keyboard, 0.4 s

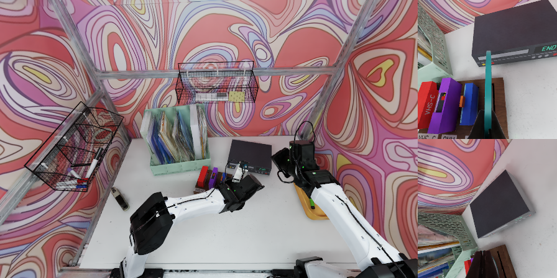R 261 593 470, -10 58 81, 56 71 -43, 0. L 94 703 435, 9 57 82, 94 23 -26, 5. Camera 843, -2 71 70, 100 3 0

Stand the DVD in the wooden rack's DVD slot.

L> d6 f6 s3 x5
